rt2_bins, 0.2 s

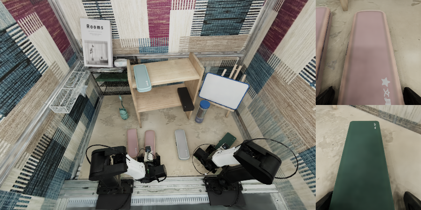R 178 -346 18, 57 -67 -49, -76 -64 -1, 92. L 175 117 16, 83 1 -55, 0 -100 -1, 92. Camera -129 48 897, 64 0 -77, -2 -100 -2

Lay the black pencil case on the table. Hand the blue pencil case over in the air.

0 128 128 128 128 128 128 0 128 128 128 128 128 128 1
